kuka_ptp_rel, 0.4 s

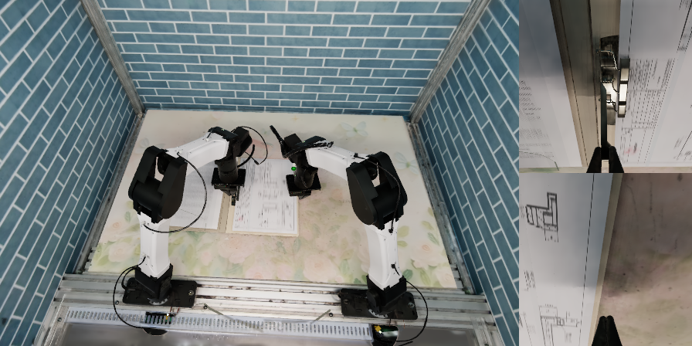R joints 32 120 87 -58 0 22, 328 -100 33, -1 -1 -100, 16 -99 1, 0. L joints -27 115 86 -64 2 -27, 317 133 59, -7 0 -100, -1 -100 0, 7. Camera -181 3 906, 56 4 -82, 5 -100 -1

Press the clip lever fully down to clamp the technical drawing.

L: PTP_REL {A1 -3.51, A2 -9.23, A3 -15.51, A4 16.32, A5 -6.07, A6 -3.14}
L: GRIP(0.0)
